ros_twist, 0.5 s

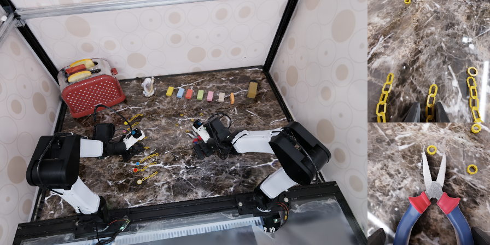R 270 -114 21, 45 34 -83, 58 -82 -2, 92. L 290 163 13, 28 -71 -64, -93 -36 -1, 19. Camera -178 -2 859, 57 -4 -82, -11 -99 -2

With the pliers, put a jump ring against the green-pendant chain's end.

right_twist: {linear: {x: 0.000, y: 0.001, z: 0.002}, angular: {x: 0.01, y: 0.01, z: 0.00}}
right_gripper: {position: 0.092}
left_twist: {linear: {x: -0.001, y: 0.000, z: 0.000}, angular: {x: 0.00, y: 0.00, z: 0.00}}
left_gripper: {position: 0.018}
